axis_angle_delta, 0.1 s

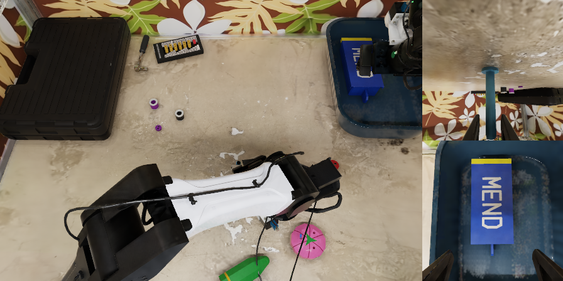R 534 -331 116, 49 -1 -87, -2 -100 0, 92. L 298 -6 65, 64 37 -68, -49 87 0, 24. Camera 18 24 703, 47 5 -88, 3 -100 -4

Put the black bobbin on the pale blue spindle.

right position: -2.1 1.1 1.2; rotation: 0.39 -0.06 0.92 1.3; gripper: 7.9
left position: -1.0 -0.5 1.6; gripper: 2.4
